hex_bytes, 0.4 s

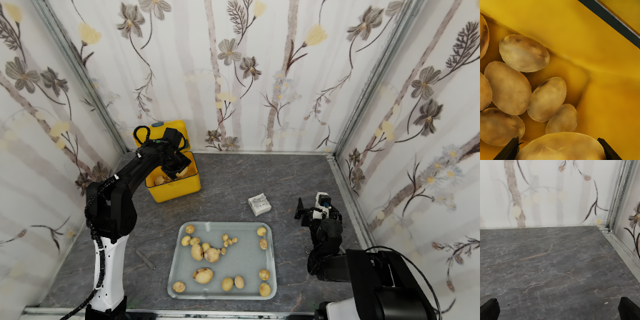R 282 672 406, 11 15 98, 99 -1 -11, 95. L -254 696 581, 6 92 38, 64 -32 70, 62. Camera 803, 1 73 68, 100 -1 0

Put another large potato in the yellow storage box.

8008008008008008000007F07DE8487E381580832E
